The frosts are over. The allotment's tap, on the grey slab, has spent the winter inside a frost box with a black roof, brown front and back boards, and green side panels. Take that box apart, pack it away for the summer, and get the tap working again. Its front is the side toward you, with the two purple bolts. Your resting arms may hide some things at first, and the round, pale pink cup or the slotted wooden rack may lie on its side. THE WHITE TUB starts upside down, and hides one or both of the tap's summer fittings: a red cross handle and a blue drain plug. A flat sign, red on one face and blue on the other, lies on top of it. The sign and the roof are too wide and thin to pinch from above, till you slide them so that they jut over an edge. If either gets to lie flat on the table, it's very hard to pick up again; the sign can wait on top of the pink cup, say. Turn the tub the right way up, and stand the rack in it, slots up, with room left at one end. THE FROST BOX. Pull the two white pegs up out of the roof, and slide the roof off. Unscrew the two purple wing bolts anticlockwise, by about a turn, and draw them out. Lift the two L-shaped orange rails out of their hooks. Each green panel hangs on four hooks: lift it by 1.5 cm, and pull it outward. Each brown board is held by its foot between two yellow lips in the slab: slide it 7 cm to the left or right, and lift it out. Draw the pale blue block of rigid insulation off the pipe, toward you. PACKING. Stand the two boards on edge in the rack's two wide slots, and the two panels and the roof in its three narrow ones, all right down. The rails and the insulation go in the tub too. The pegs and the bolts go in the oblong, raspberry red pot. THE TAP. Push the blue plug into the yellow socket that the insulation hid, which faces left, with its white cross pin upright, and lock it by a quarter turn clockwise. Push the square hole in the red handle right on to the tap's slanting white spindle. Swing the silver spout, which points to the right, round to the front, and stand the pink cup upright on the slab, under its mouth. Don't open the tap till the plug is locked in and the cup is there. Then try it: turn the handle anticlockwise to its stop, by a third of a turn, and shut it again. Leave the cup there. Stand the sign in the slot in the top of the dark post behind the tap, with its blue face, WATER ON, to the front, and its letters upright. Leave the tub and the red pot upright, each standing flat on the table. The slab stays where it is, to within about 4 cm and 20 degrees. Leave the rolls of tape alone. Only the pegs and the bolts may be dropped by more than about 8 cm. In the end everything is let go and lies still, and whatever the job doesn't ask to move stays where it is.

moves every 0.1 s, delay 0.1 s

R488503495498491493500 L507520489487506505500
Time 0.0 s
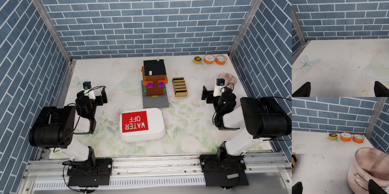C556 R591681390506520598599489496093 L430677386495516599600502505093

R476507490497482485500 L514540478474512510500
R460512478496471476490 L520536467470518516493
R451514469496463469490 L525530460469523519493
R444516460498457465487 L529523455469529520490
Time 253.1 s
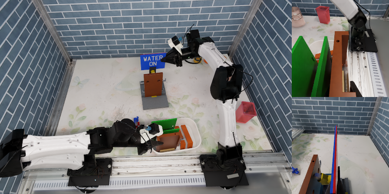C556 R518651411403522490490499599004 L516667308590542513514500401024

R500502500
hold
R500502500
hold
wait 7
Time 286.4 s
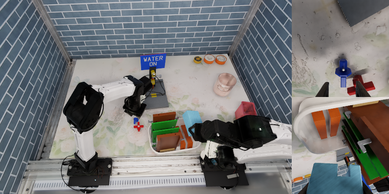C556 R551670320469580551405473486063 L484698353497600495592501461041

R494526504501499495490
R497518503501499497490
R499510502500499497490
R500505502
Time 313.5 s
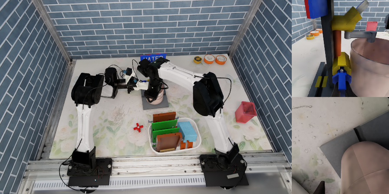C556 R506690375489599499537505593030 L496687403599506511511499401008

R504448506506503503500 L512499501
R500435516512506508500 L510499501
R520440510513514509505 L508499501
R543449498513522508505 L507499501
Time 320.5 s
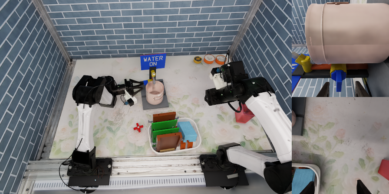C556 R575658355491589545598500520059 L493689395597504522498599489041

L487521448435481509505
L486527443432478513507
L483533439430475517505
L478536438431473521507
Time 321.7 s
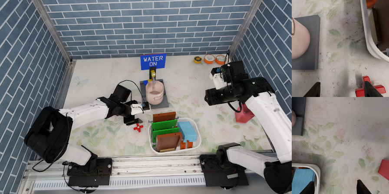C556 R575658355491589545598500520059 L493692349556581518512514402066

L469516470481479529500
L470516478485483523500
L474515482487486518500
L477511487490489513500
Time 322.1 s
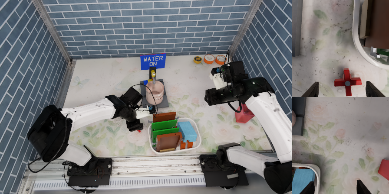C556 R575658355491589545598500520059 L491694341534593513523505403069

L479508491492492510500
L481507493493493508500
L482506494493494507500
L483506493493495507500
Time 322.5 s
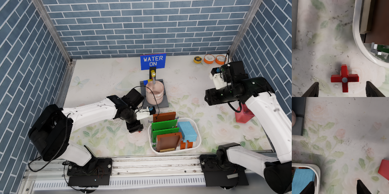C556 R575658355491589545598500520059 L490695340531594513526504404069

L483506493493495507500
L485506493494496506500
L488504494495497504500
L491503496497498503500
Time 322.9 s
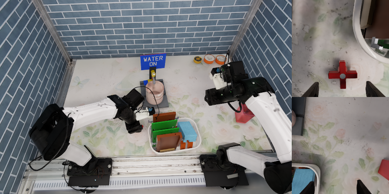C556 R575658355491589545598500520059 L488696339527596509529501404069

L495502498
L498501499
hold
hold
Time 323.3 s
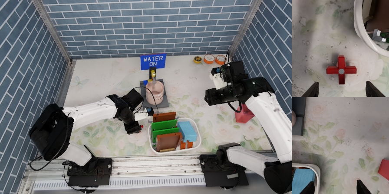C556 R575658355491589545598500520059 L486696338525596508530500405069

hold
L506504504501501498500
L511509507502502497500
L511516506502502498500
L510520504
L507520500500501499500
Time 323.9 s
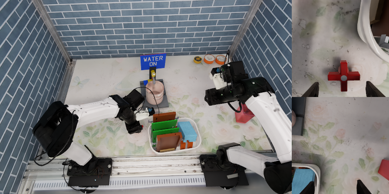C556 R575658355491589545598500520059 L488699340525596508530500405069

L504520497
L503513497
L503508497
L503504497
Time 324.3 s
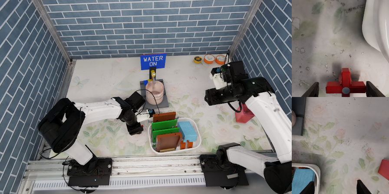C556 R575658355491589545598500520059 L488704340525596508530500405069

L502503497
L502504496
L501504496
L501503496
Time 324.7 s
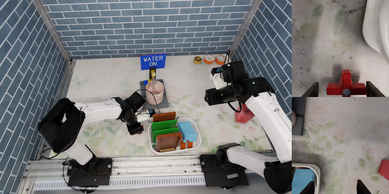C556 R575658355491589545598500520059 L489704340526596508530500405069

L500502497
hold
hold
hold
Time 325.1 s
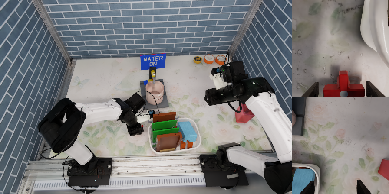C556 R575658355491589545598500520059 L489704340526596508529500404069

hold
L500500500500501500460
L500500500500501500460
L500500500500501500460
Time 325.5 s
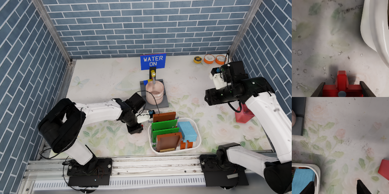C556 R575658355491589545598500520059 L489704340526596508529500404051

L501500500500500500460
L501500500499500500460
L496491496499502502490
L492483493498504504490
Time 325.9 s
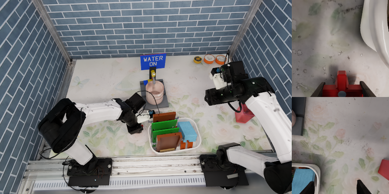C556 R575658355491589545598500520059 L489705339526596508529500404051

L484468504503505504490
L478454517509506502490
L476441538519506500490
L474438554525504502490
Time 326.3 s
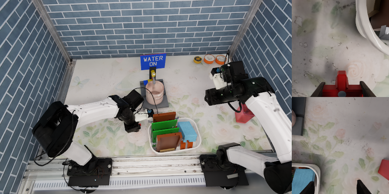C556 R575658355491589545598500520059 L484694342525596512525505403051

L490439562529506504490
L506440567532507506490
L523445567532507507490
L533450568531505508490
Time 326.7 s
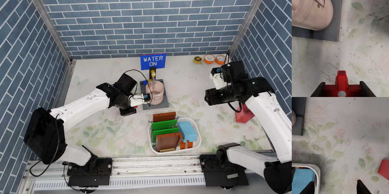C556 R575658355491589545598500520059 L483679359524591534521530407051

L542455564530504507490
L546454563529502506490
L546456558527501504490
L545458554524500503490
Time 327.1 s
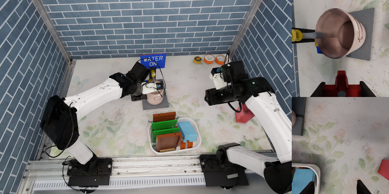C556 R575658355491589545598500520059 L499667378521580556509555417051

L534465542519499502490
L526471533516498501490
L516476524512498500490
L512479520510498499490
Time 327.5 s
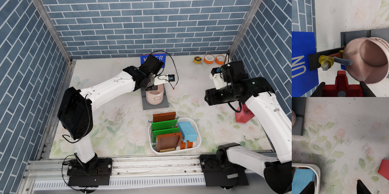C556 R575658355491589545598500520059 L509662388520573565506566425051

L508482515508498499490
L505484512507498498490
L504485510506498498490
L504486509506498498490
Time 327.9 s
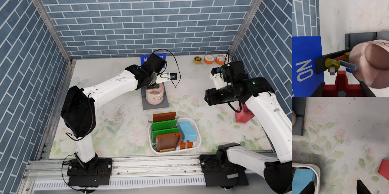C556 R575658355491589545598500520059 L510661389519572567506567426051

L504486509505498498490
L504486509505499498490
L504488508505499498490
L502493505503499499490
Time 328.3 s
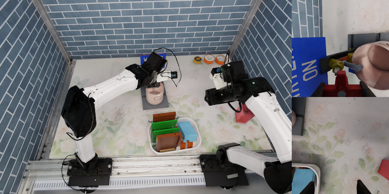C556 R575658355491589545598500520059 L510658391519570569507569428051

L500497503
hold
hold
hold
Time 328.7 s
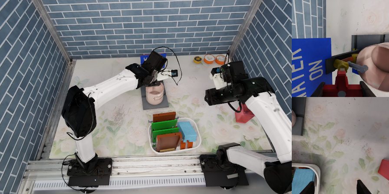C556 R575658355491589545598500520059 L511657392519568571508571430051

hold
L501503502
L502504504500501499490
L501505504
L499506505
L499506502
L499508501
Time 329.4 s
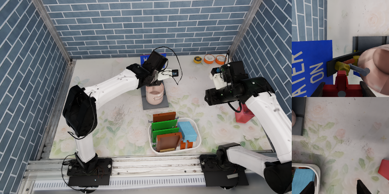C556 R575658355491589545598500520059 L512657393520567572508572431051

L498509500
L497510499
L497510499497500501490
L497509499497500501490
L496509499
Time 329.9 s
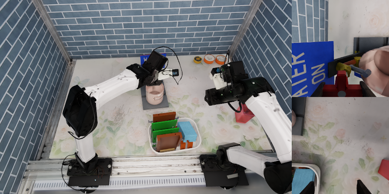C556 R575658355491589545598500520059 L512657393520566572508572431051

L496508499
L497506499
L499502499
hold
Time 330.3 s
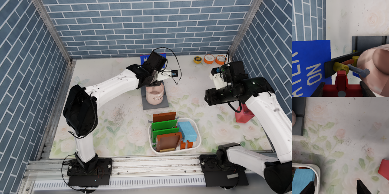C556 R575658355491589545598500520059 L511659394520568571508571430051

hold
hold
hold
hold
L500501502
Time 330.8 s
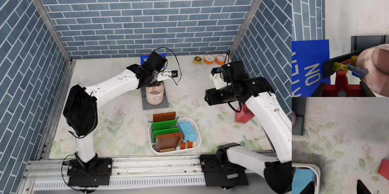C556 R575658355491589545598500520059 L511659393520568570507570429051

L500503505
L500503505
L500501504
L500501503
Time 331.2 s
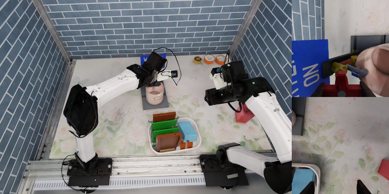C556 R575658355491589545598500520059 L511660394519569570508570429051

L501501502
L501501502
L501501502
L501501502
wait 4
L502502504
L502504507
L501508509
